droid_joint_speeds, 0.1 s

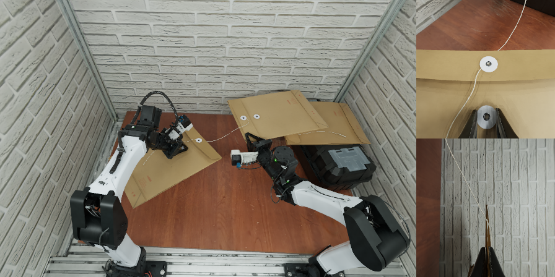R joints 30 86 44 42 3 -90, 409 -82 253, 89 45 -1, 1 0 100, 4. L joints -8 93 85 -50 31 36, 382 163 219, 38 -57 -73, -81 -59 4, 23. Camera -120 70 889, 63 0 -78, 1 -100 1

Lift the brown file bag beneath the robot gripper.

[-0.01, 0.00, 0.01, 0.00, -0.01, 0.00, 1.00, 0.00, 0.03, 0.03, -0.03, 0.01, 0.01, 1.00]
